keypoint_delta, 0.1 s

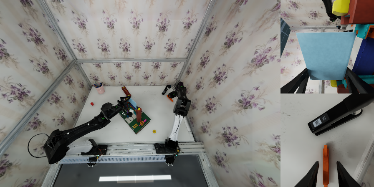R 362 840 676, -20 89 41, 88 -2 48, 37. L -86 585 422, 73 1 68, -2 100 1, 75. Camera 883, 0 76 65, 100 0 0

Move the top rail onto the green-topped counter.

R497510502503502496495503493 L500498499501458501499539501
